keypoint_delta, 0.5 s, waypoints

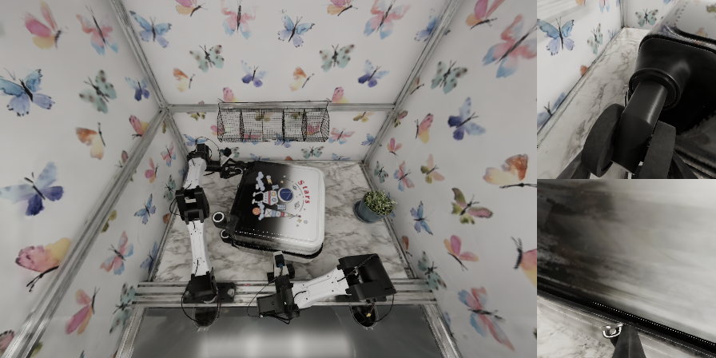R 32 780 228, -18 23 96, 98 -2 19, 0. L -164 712 645, 89 38 24, 26 -1 -97, 61. Camera 897, 0 78 63, 100 0 0

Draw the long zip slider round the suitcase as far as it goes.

R501501499498504498498504499 L502500500490499530511501459
